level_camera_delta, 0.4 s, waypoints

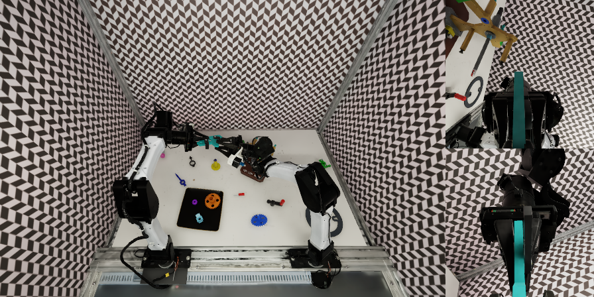R -28 583 488, -97 -23 6, 23 -93 27, 27. L -83 581 523, 94 28 19, 23 -94 27, 8. Camera 881, -1 78 63, 100 2 0

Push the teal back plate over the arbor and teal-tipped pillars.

R500502502501500499473 L500500500500500500492
